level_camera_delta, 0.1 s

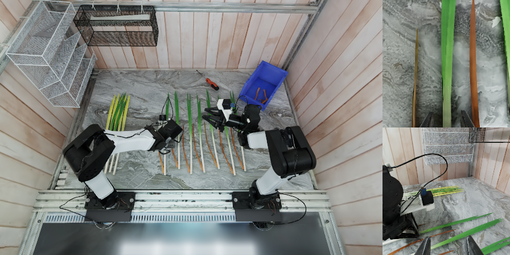R 68 712 461, -95 1 32, 32 3 95, 31. L -122 877 417, -3 87 48, 100 1 4, 27. Camera 895, 0 88 48, 100 -1 0

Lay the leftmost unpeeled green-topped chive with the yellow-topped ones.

R500500500500500500501 L498508499500500500501
